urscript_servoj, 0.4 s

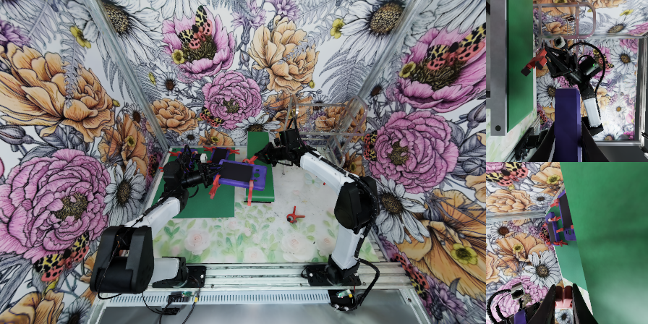R joints 21 113 96 -23 -34 64, 465 -21 218, 39 75 -53, -24 -48 -85, 18. L joints -2 81 40 42 65 -91, 339 139 275, 39 -92 0, -1 0 100, 22. Camera -65 58 796, 65 -1 -76, -1 -100 0
servoj([0.3729, 1.9710, 1.6680, -0.3975, -0.5943, 1.1226]) # right
rq_move(205) # right
servoj([-0.0372, 1.4072, 0.6950, 0.7276, 1.1392, -1.5809]) # left
rq_move(195) # left

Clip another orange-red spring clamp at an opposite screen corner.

servoj([0.3733, 2.1782, 1.8383, 0.0106, -0.9401, 1.3070]) # right
rq_move(255) # right
rq_move(255) # left
